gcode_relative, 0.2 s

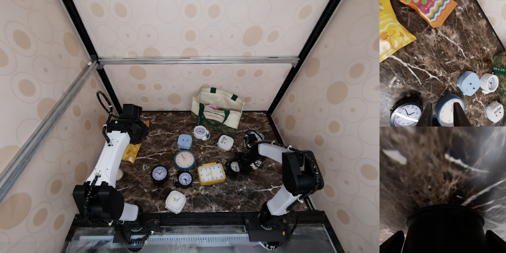R 270 -219 24, -1 34 -94, -100 -3 0, 93. L 356 290 240, 51 -4 -86, 62 -68 40, 23. Camera -123 68 882, 64 -2 -77, -1 -100 1

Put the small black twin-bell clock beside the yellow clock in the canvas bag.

T1 G91 G1 X0.0 Y0.5 Z0.6 A0.0 B0.0 C0.0 S93.8
T2 G91 G1 X0.0 Y0.0 Z0.0 A0.0 B0.0 C0.0 S23.6
